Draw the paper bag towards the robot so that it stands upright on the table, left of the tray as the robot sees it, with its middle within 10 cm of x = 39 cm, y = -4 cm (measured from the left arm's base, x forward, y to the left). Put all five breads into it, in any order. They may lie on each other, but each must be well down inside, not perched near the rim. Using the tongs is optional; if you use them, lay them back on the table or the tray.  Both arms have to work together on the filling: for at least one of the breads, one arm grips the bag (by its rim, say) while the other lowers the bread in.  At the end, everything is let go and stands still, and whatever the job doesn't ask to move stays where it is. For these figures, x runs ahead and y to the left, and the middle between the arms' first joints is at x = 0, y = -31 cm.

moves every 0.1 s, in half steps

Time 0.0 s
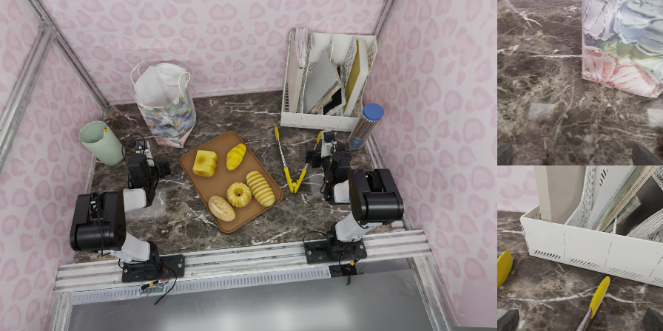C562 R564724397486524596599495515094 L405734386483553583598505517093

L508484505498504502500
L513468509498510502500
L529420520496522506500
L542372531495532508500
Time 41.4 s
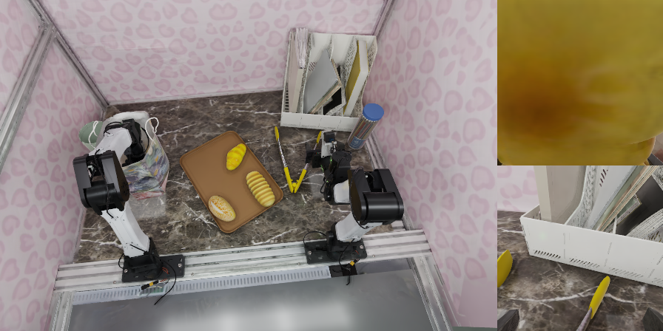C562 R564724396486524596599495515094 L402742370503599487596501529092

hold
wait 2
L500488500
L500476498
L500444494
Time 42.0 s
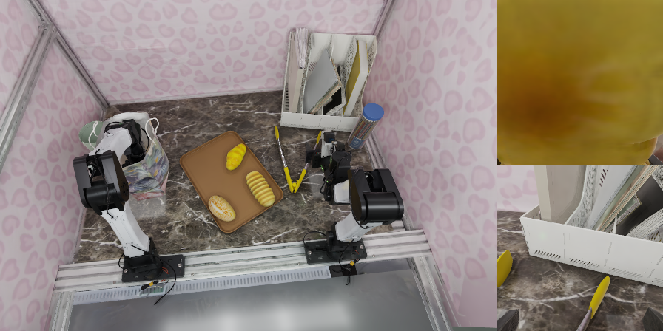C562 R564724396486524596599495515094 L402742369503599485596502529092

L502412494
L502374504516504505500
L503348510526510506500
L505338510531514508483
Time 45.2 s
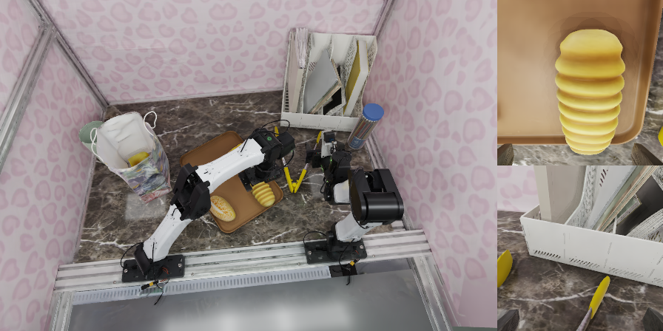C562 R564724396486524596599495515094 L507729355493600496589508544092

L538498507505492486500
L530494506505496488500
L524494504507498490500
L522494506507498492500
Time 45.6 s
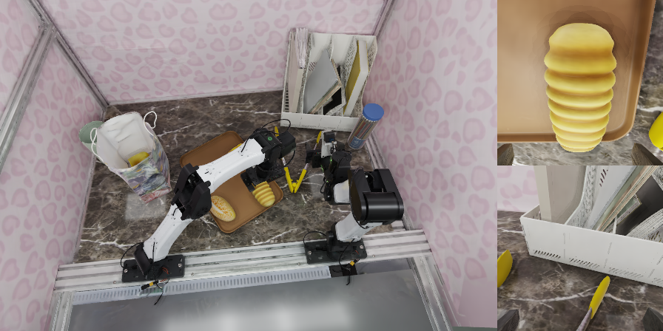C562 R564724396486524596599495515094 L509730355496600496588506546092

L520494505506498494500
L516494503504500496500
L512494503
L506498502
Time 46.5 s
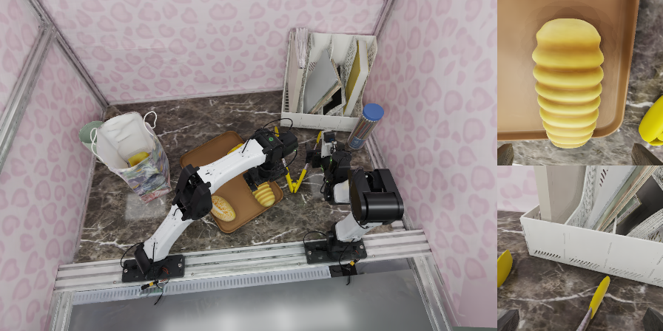C562 R564724396486524596599495515094 L511729355498600498588503547092

hold
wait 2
L494512500
L490526497
L488554495500502500500
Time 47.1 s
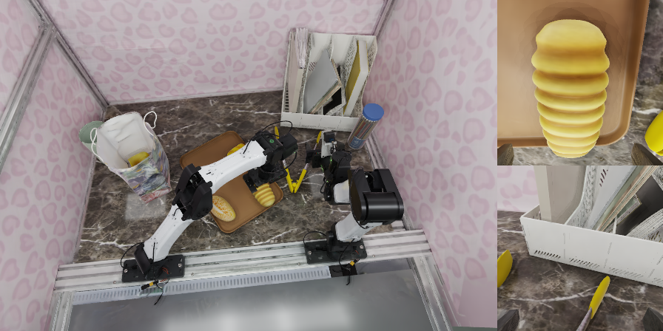C562 R564724396486524596599495515094 L510734355495600497588506547092

L492560497
L502548506507502490500
L511534513509502487500
L515512515511502485500
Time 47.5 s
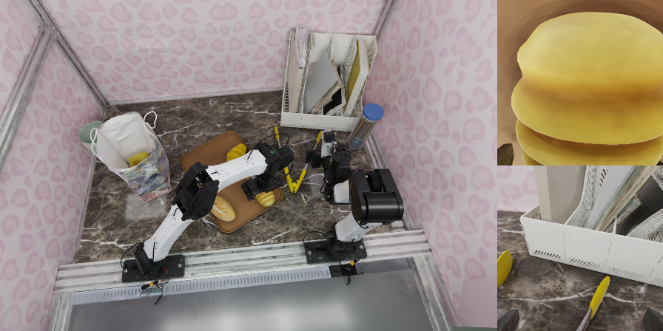C562 R564724396486524596599495515094 L508747353493600495588509547092

L513498513509502487500
L509496511507502490495
L505496508505502492495
L500494504502502494491
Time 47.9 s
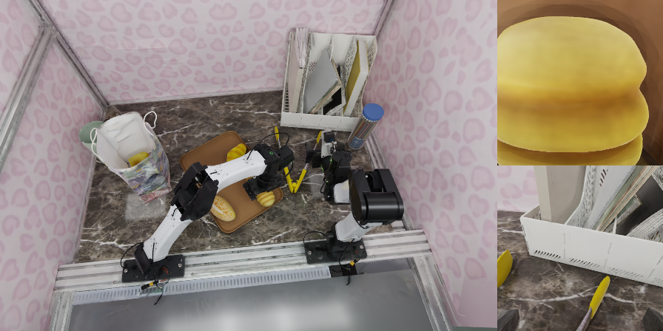C562 R564724396486524596599495515094 L510747355497600498588504547086

L496494500502502496493
L494494498500502498490
L492494495500502500494
L490492495500502500468
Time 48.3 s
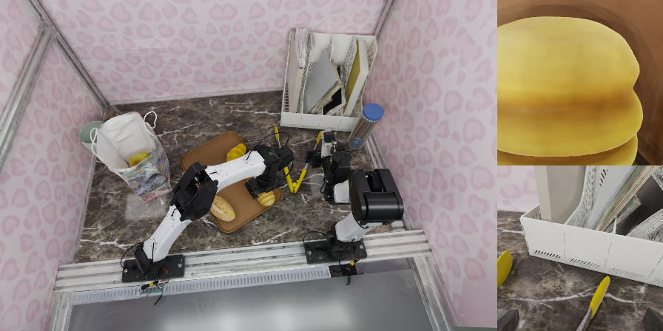C562 R564724396486524596599495515094 L510748355498600499589502546069

L490492493498502502470
L492492495500502502483
L496492498500502500489
L496480498500500500489
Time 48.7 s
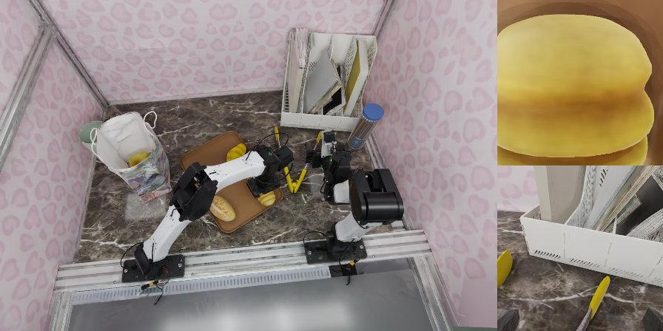C562 R564724396486524596599495515094 L510748355498600499589502546057

L496468498500500500489
L498434498
L502400502
L487366511512500501490
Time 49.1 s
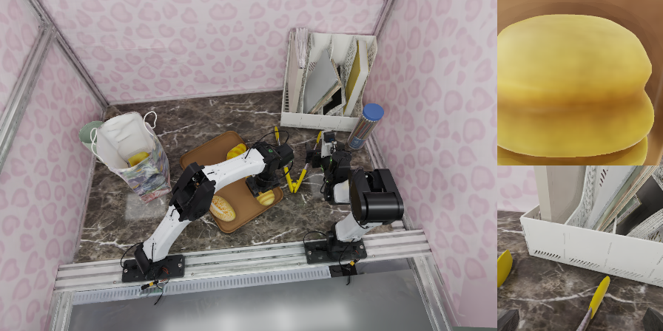C562 R564724396486524596599495515094 L509741354496600498589504545057

L465348511520502505490
L425348509525504514490
L399354509531504518490
L383364511533506516490
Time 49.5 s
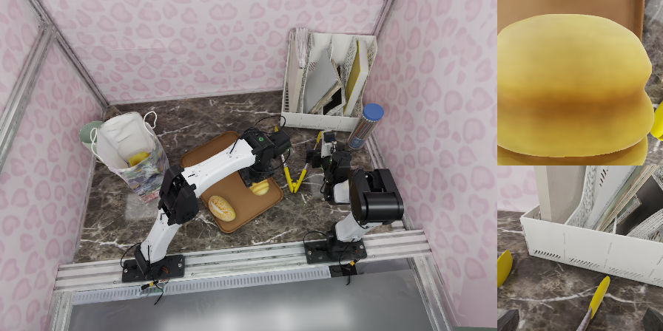C562 R564724396486524596599495515094 L500718355493599510590501544057

L373376515533506516490
L368388522531506514490
L368394528529506512490
L368400528527508512490
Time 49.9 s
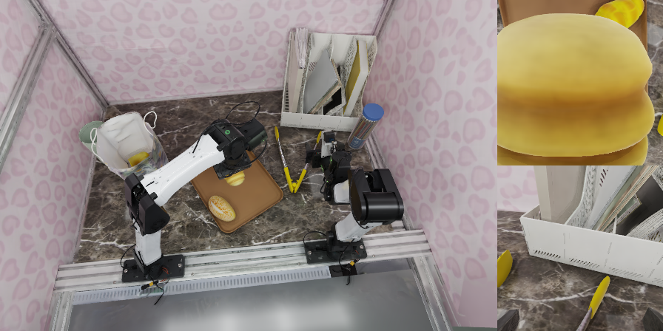C562 R564724396486524596599495515094 L480699357490596525591499542057

L370402529527508510490
L368406528525510510490
L368408528525510510490
L365414530523508510490
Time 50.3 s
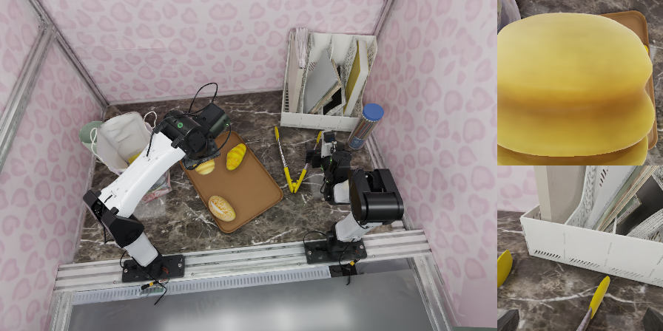C562 R564724396486524596599495515094 L458683360488592537592496540057

L365418532521508510490
L365426536517508509490
L367430542515508509490
L370432549516506507490
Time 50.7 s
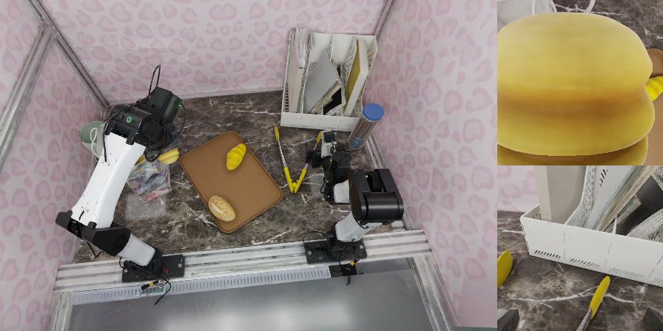C562 R564724396486524596599495515094 L433673364482589542590498543057

L374436553516508507490
L388450556512506507490
L399464561509504509490
L435480559505506508490
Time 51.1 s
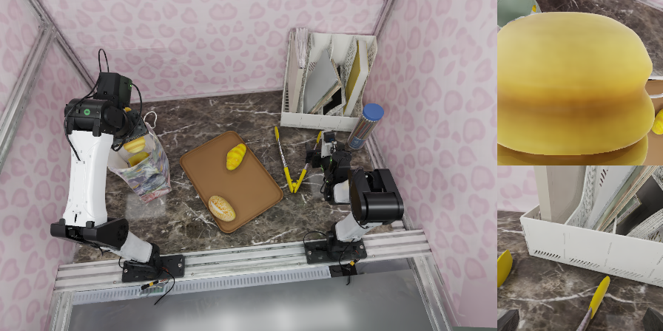C562 R564724396486524596599495515094 L411666368476587544589501547057

L460496555502506506490
L485496545504508502490
L497492536508506499490
L500488528510504499490
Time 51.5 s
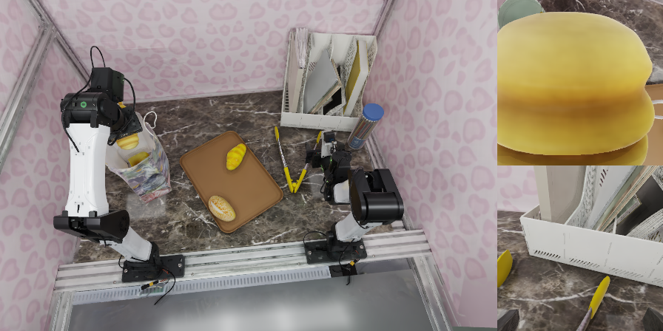C562 R564724396486524596599495515094 L408667371474587541590505544057

L504486528510502497490
L504486528512500497490
L502486528512500497490
L502492526510500497490
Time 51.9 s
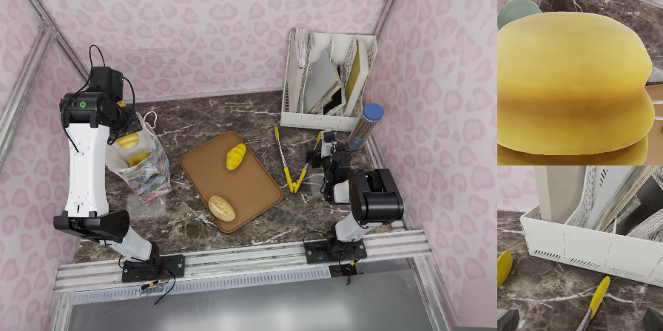C562 R564724396486524596599495515094 L408666372475587543590504544057

L502494524508500497490
L501494518506500498490
L501496510
L500498504
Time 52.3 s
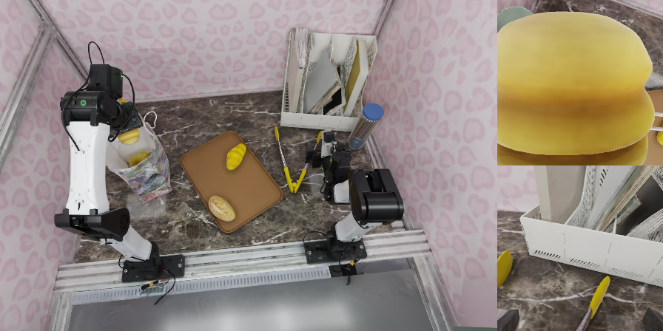C562 R564724396486524596599495515094 L408665375476586546590502544057

hold
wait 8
L496514500494498498490
L492528503488496495490
L485570511475494488490
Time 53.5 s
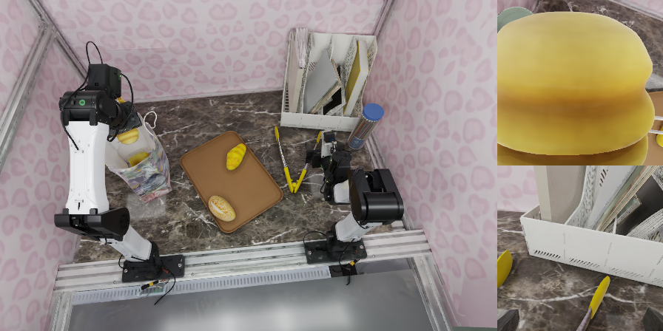C562 R564724396486524596599495515094 L407666376476586545589501545057

L483610519461494481490
L485646511452496476490
L492658503450500474490
L499656486456502475490
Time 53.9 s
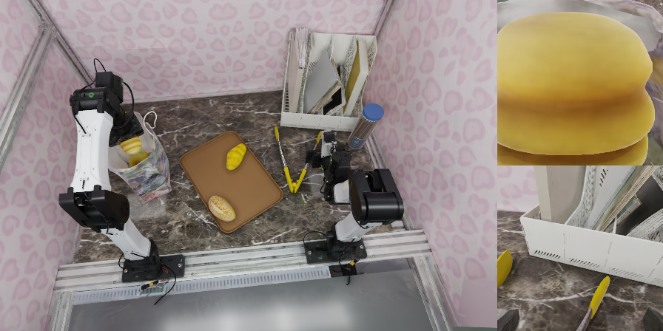C562 R564724396486524596599495515094 L403688376484596521587504548057

L501648480464504475490
L515642491480506474490
L525636508494506471490
L530622522506506474490
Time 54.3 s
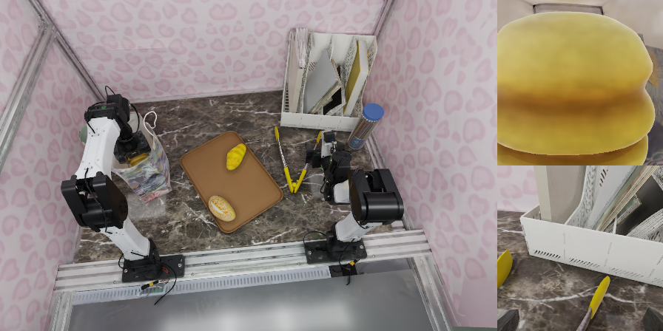C562 R564724396486524596599495515094 L404712373496600506588500547057

L528606528514504479490
L518586527515504487490
L510574523513502493490
L507550519510502497490
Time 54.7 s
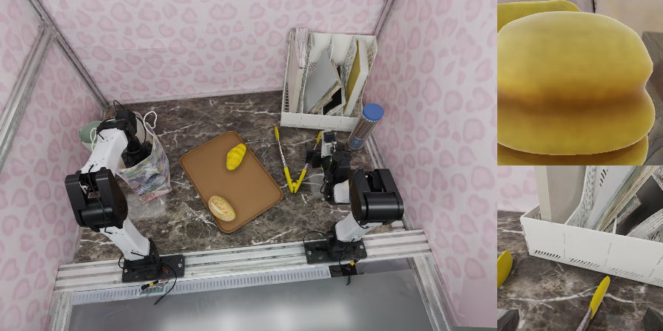C562 R564724396486524596599495515094 L406727375502599510588494546057

L505536512506500496490
L504524506
L504522498
L505522490496500498519
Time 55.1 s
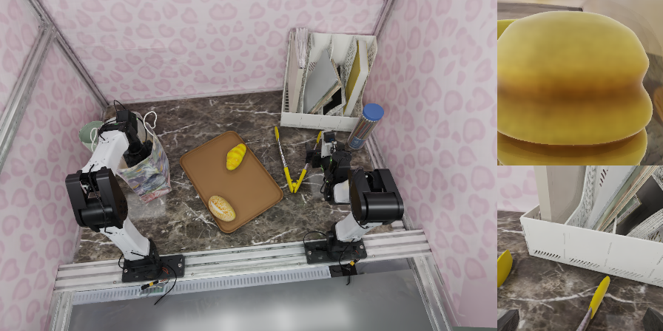C562 R564724396486524596599495515094 L406728378503599515588490546060

L503522484492500497519
L503518482492500497513
L503510488494500500500
L505508490
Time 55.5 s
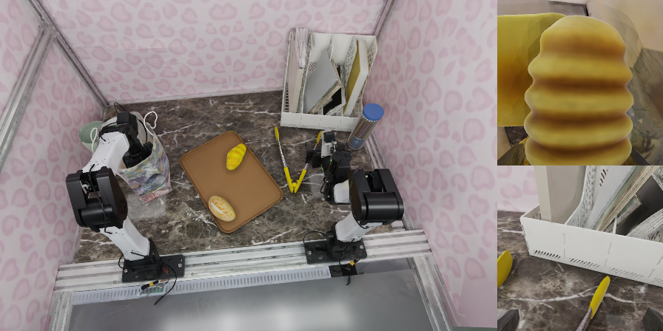C562 R564724396486524596599495515094 L406730377503599514588491546075

L505506492
L504504494
L502502496
L502502496
L502502496
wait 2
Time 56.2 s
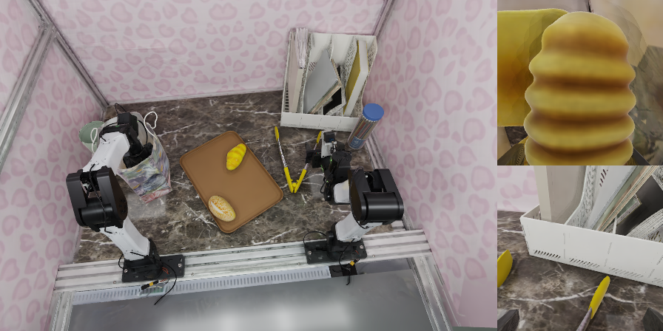C562 R564724396486524596599495515094 L406730376503599513588491546075

hold
hold
hold
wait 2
L500488498
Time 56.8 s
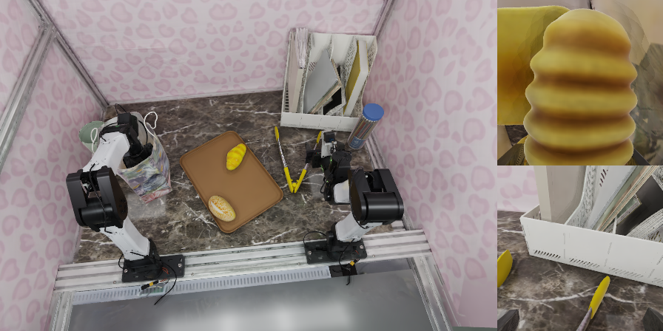C562 R564724396486524596599495515094 L406730376503599512588491546075

L500476498
L503446492
L505414492
L499380488501500508500
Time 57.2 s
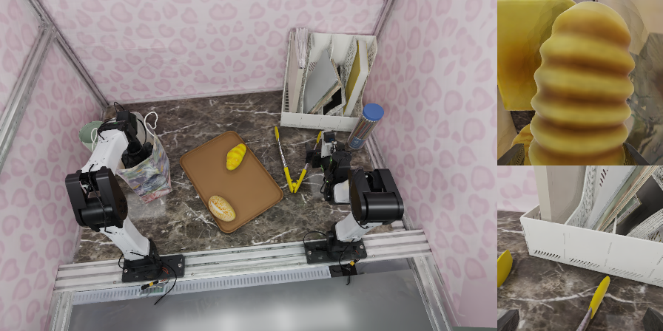C562 R564724396486524596599495515094 L406726374504600509588493546075

L494362477499498516500
L496350478503498520483
L500350476505498520483
L509352481513498519485
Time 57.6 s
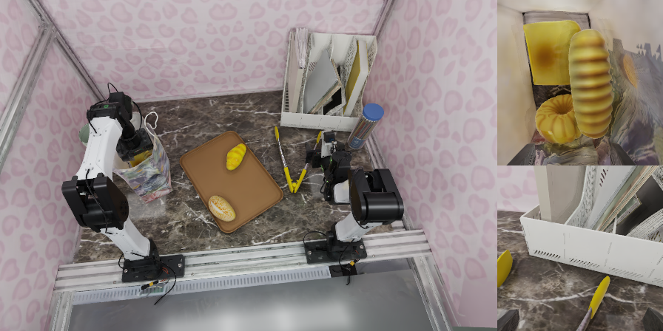C562 R564724396486524596599495515094 L406705375495599512589499546057

L513354485519496519494
L515356487529496520500
L511354489538496523500
L543366489543512517500
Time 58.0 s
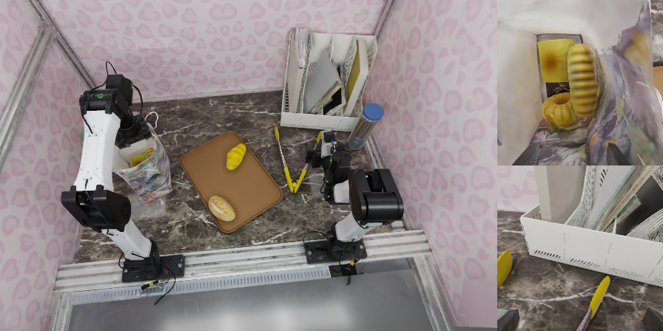C562 R564724396486524596599495515094 L410685376487596524590501544053

L575374489545528511500
L614418500536542507500
L633456512528548504500
L640498528518546505500
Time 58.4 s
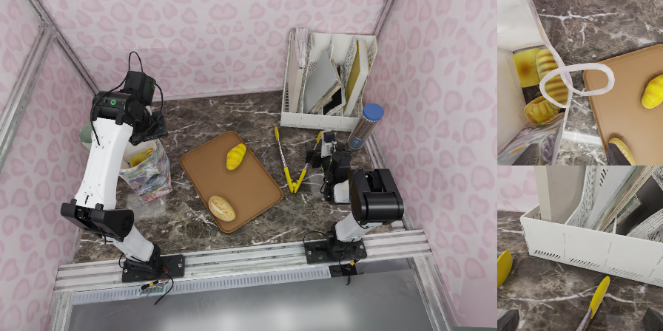C562 R564724396486524596599495515094 L430676374491592538597500523053

L639524542514542507500
L633550552505538508514
L630568560501536508514
L624580559498534506519
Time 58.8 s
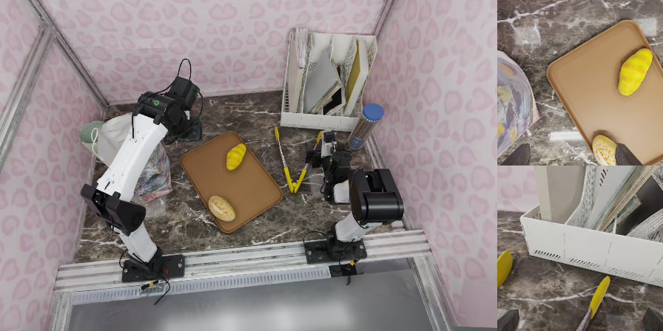C562 R564724396486524596599495515094 L452686378496593535600505500069

L620584557498534504512
L614590554494536502517
L612596554492538499511
L606602554488540497507
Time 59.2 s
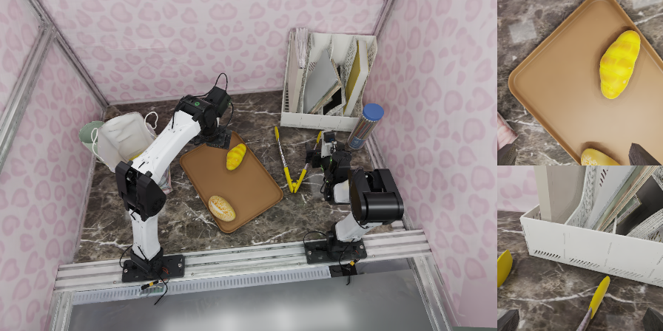C562 R564724396486524596599495515094 L468706384495597525598509482088

L601606551486540493500
L583600544487538491500
L569596537487538489500
L552566530491530487500
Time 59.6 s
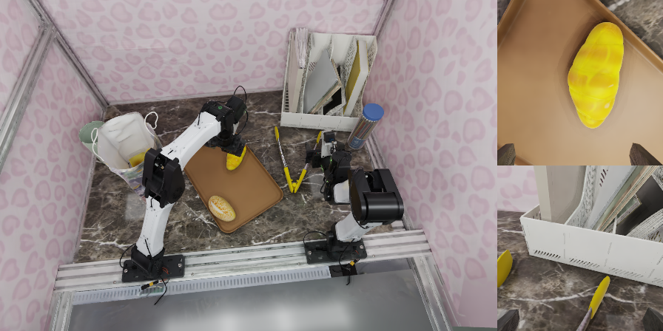C562 R564724396486524596599495515094 L478727388497599512593507465089

L542538525497524488500
L530506522503516486500
L524490522507510488500
L521484520507506488500
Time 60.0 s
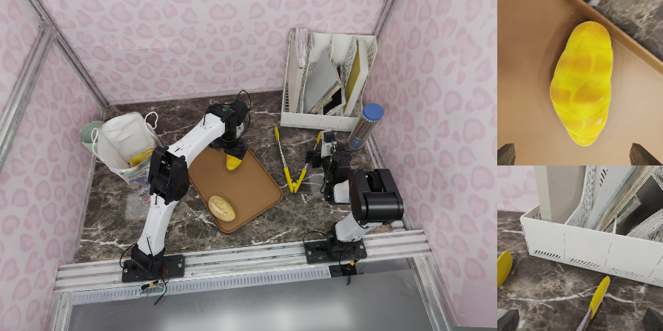C562 R564724396486524596599495515094 L480731389500600509591504458089

L519484519507504490500
L517488517507504492500
L515490515507504492500
L511494511504502494500
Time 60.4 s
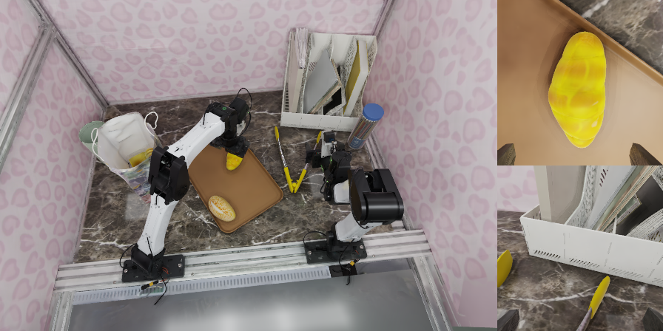C562 R564724396486524596599495515094 L482730390502599511590503457089

L507496509
L506496506
L504498504
hold
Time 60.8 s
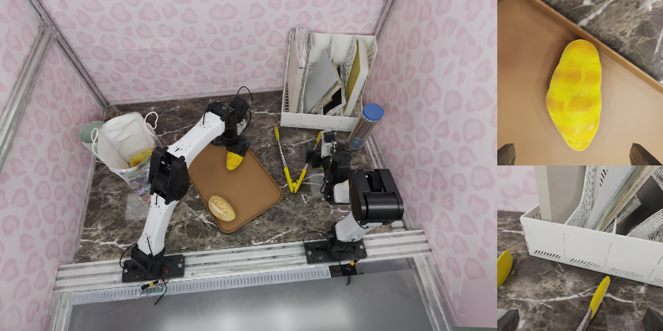C562 R564724396486524596599495515094 L483729391504599512590502456089

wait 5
L498516500
L498530502500502500500
L498556504
L499574508
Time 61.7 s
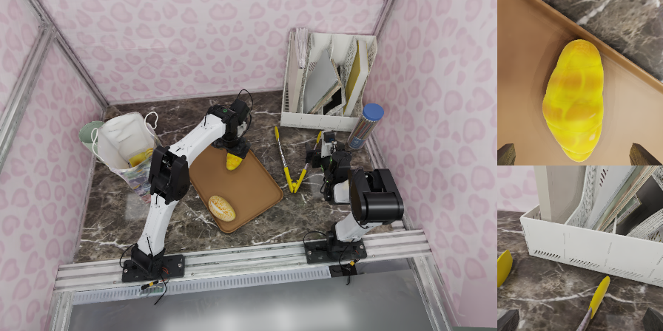C562 R564724396486524596599495515094 L483734391504599511590502456089

L501574512
L503574514
L501554514
L501538512
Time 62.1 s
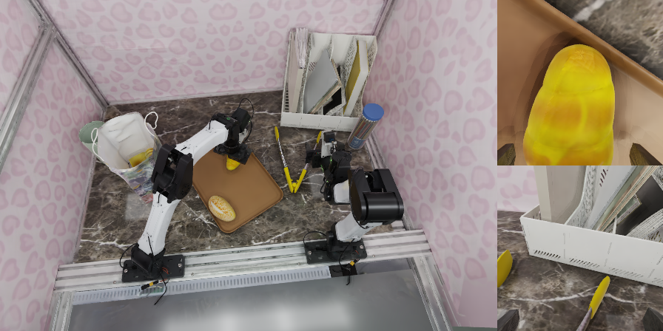C562 R564724396486524596599495515094 L483745392503599511589502455089

L499518510502502498494
L496510506502500500494
L494510502500500500489
L492510499498500500492
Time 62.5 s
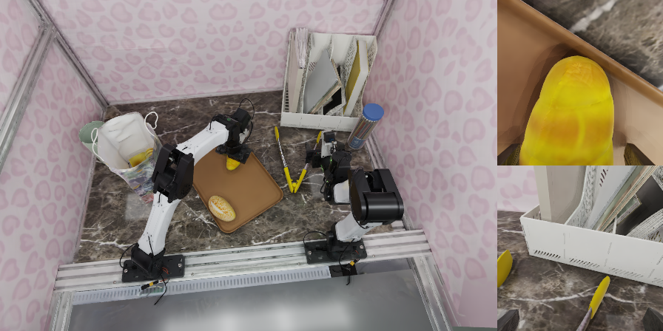C562 R564724396486524596599495515094 L484746393504599512589502455079

L490510497498500502489
L490510497498500502493
L490508497498500502467
L494504498498500502470
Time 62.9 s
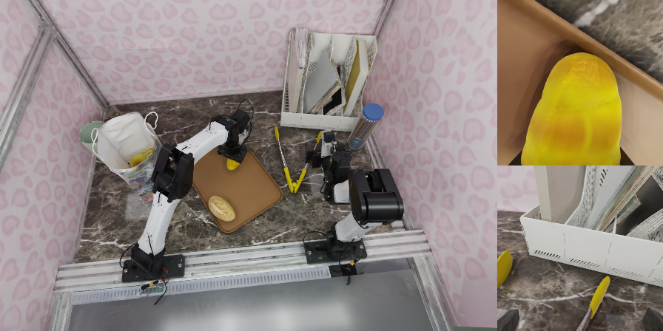C562 R564724396486524596599495515094 L483747392504599512589502455054

L498500500500500500484
L498500500500500500489
L500488500500500500489
L498476500500500500489
L498440500
L498406498
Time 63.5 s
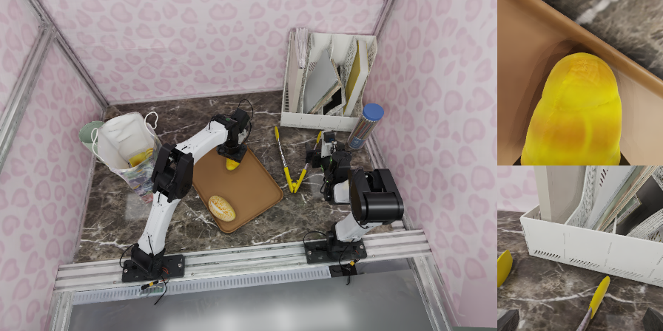C562 R564724396486524596599495515094 L483745392504599511589502455052

L487366491500486502490
L473346480500476506490
L449340454499464510490
L427338432503454512490
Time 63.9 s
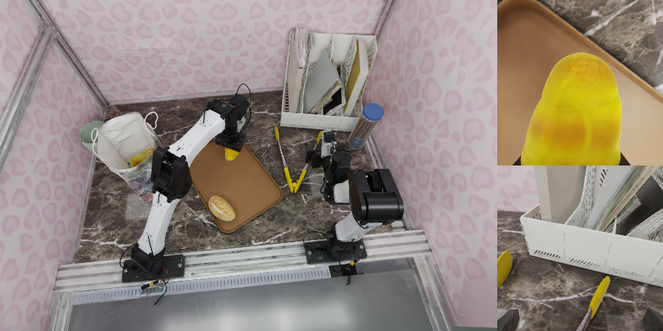C562 R564724396486524596599495515094 L482727392502599512593502463052

L410338413511452511490
L404328411522452508490
L400332410532454504490
L402344419538456503490
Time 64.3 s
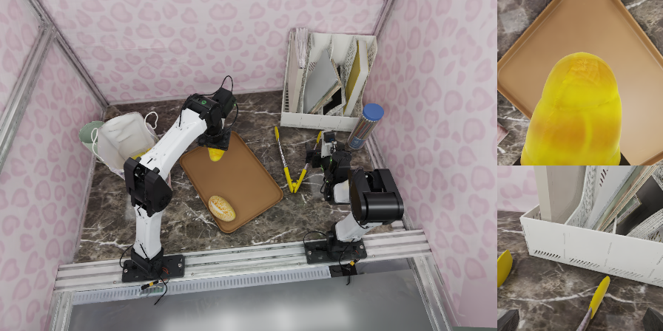C562 R564724396486524596599495515094 L468704379496598520598507484052

L395362422538458501490
L391370428540458499490
L380378437540458497490
L370380444542456495490
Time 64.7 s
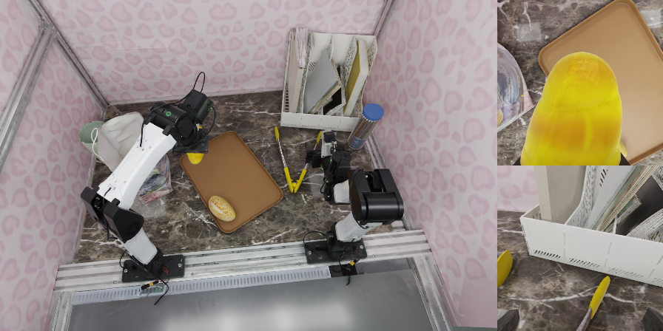C562 R564724396486524596599495515094 L453686368493593536600506503052

L354388463538454497490
L350398473536454497490
L346416499526454500490
L346428517520456499490
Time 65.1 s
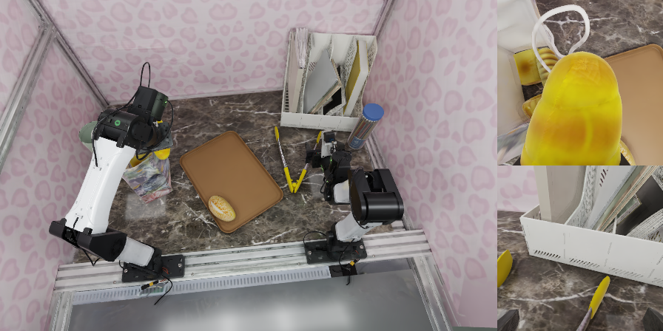C562 R564724396486524596599495515094 L428672366485587547596501529052

L365440536512464503490
L386454548506472504490
L429474541500486504490
L456484529498492502490
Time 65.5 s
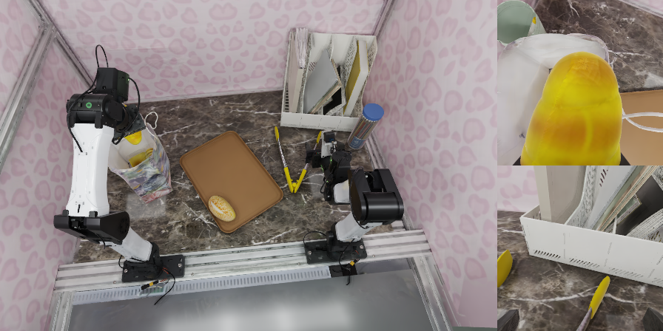C562 R564724396486524596599495515094 L409668375475586544589502546052

L481484507
L494474496
L501476490506502500490
L501476490508502501490
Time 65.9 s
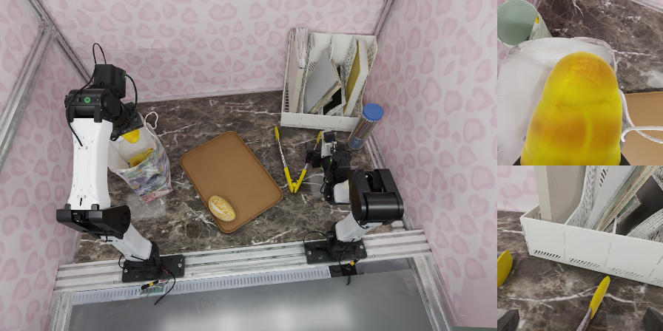C562 R564724396486524596599495515094 L408668376475587542589504546052

L501476492508502501490
L500476494508500501490
L500476494508500501490
L500480494506500500490
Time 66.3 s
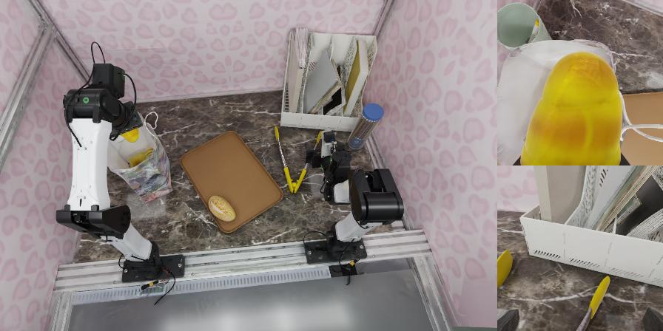C562 R564724396486524596599495515094 L408667376475586543589503546052

L500488494
L500492494
L500494496
L500496498
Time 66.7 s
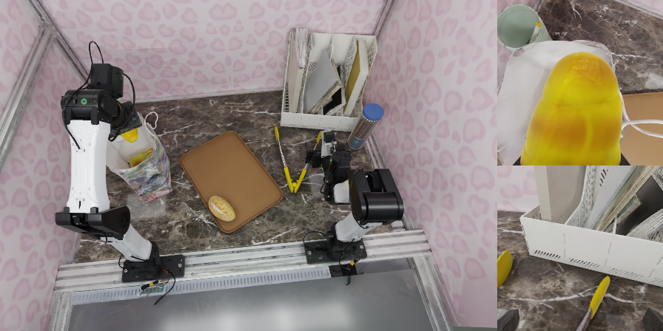C562 R564724396486524596599495515094 L408665375475586544589502546052

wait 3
L498512502496500498490
L498526504492498495490
L495562510479498488490
L491600515467498482490
